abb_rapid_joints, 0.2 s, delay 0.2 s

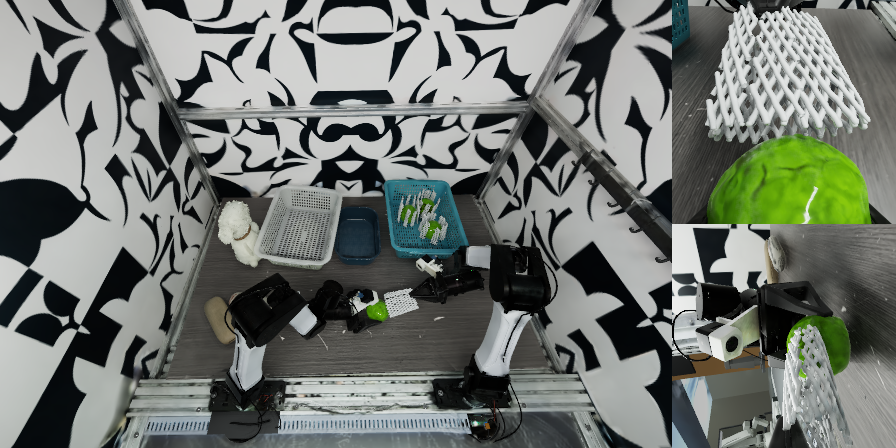R joints -7 117 62 -86 -71 -51, 246 -173 105, -14 97 -21, 2 -21 -98, 2. L joints -45 112 33 57 35 14, 221 -59 42, 12 -93 -35, -99 -13 1, 67. Camera -127 63 907, 63 0 -78, -1 -100 0
T_ROB_R: MoveAbsJ [-6.8,116.6,61.9,-86.1,-70.7,-51.4], vmax, fine, tool0;
T_ROB_R: g_MoveTo 2.4;
T_ROB_L: MoveAbsJ [-44.7,112.2,32.8,56.6,34.5,13.6], vmax, fine, tool0;
T_ROB_L: g_MoveTo 66.9;

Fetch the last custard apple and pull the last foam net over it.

T_ROB_R: MoveAbsJ [-4.8,115.4,59.6,-80.9,-72.6,-47.2], vmax, fine, tool0;
T_ROB_R: g_MoveTo 0.0;
T_ROB_L: MoveAbsJ [-44.6,112.5,32.9,56.6,34.3,13.6], vmax, fine, tool0;
T_ROB_L: g_MoveTo 56.1;
